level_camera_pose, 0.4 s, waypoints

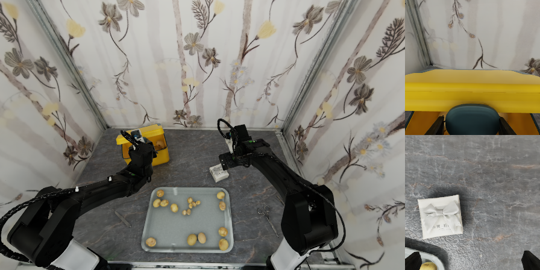R 146 657 450, -6 90 42, 95 -7 29, 95. L -270 598 504, -33 20 92, 94 -1 34, 50. Camera 803, 1 73 68, 100 -1 0
R537664362494590542595493529095 L433649376467520592594499534050

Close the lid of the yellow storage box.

R532667360495598521593497537095 L433663373465521591594502535047
